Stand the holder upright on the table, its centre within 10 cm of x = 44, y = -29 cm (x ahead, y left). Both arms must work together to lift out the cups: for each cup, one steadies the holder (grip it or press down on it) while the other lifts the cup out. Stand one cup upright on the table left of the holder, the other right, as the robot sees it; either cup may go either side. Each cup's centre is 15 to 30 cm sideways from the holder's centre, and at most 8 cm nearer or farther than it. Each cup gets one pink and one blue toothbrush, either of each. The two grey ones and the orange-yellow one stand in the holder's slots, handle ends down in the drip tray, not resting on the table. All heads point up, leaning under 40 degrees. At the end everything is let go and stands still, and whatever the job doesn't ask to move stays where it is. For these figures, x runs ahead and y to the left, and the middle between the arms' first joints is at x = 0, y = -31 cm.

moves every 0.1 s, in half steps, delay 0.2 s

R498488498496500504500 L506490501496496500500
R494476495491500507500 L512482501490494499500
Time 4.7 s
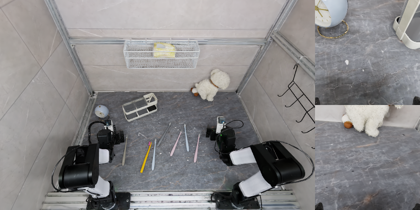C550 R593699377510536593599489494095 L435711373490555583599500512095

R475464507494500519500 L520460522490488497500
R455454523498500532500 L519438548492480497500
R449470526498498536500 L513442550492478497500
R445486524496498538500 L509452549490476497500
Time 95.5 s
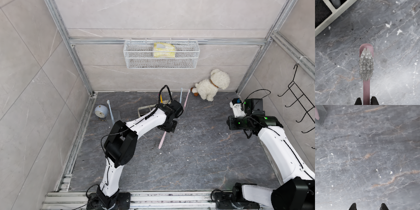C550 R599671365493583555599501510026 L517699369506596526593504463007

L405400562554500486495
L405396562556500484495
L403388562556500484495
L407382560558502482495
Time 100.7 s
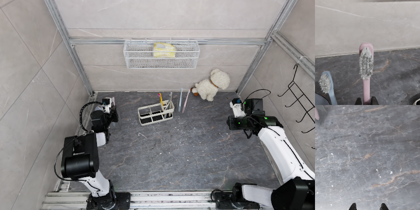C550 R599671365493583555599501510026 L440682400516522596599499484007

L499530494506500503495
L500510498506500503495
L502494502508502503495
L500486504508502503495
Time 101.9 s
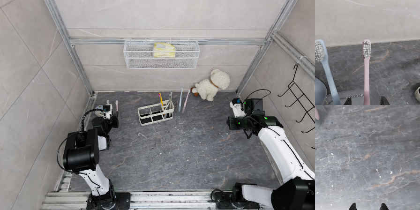C550 R599671365493583555599501510026 L439690396516522596599498484026

L496496425470504503500
L499502423461504504500
L500502424459502504500
L500492428457502503500
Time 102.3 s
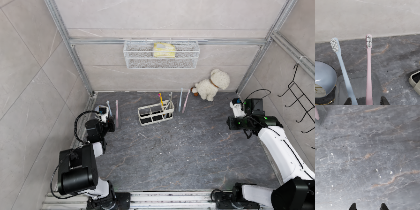C550 R599671365493583555599501510026 L436686386515528595599499484026

L498484431453502505500
L495472441453502507500
L496470445455502507500
L499494458463502504500
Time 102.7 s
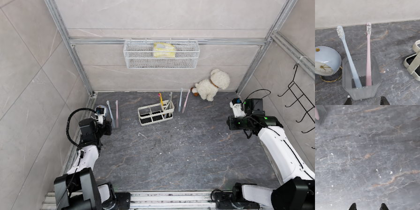C550 R599671365493583555599501510026 L435680375514544589599500484026

L500516464470500503500
L501522470480498502500
L498508480488498503500
L497496490496498504500
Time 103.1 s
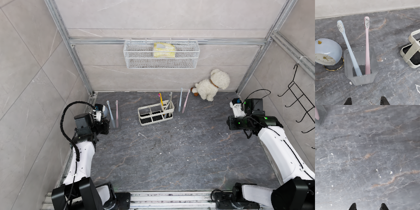C550 R599671365493583555599501510026 L435678371515556581598499483026

L497490494
L496486496
L498484500
L498488502
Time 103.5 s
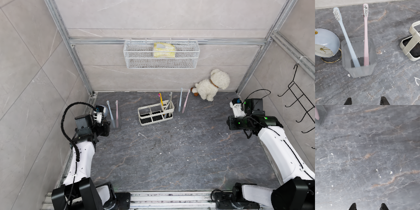C550 R599671365493583555599501510026 L435680369514560579599499483026

L500494502
hold
hold
hold
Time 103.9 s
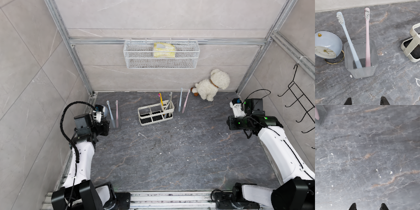C550 R599671365493583555599501510026 L434678369513559579599500484026

hold
hold
hold
hold
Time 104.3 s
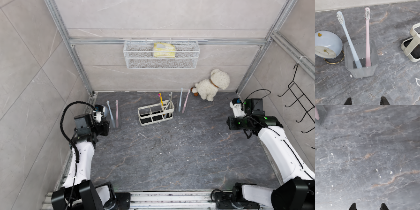C550 R599671365493583555599501510026 L434678369513560579599500484026

hold
hold
hold
hold
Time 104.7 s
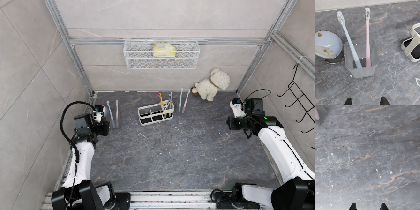C550 R599671365493583555599501510026 L434678369513560579599500484026

hold
hold
hold
hold
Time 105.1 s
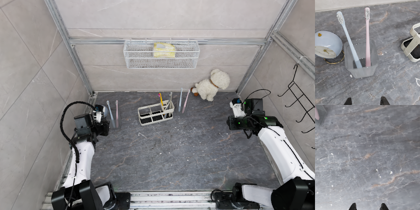C550 R599671365493583555599501510026 L434678369513560579599500484026

done
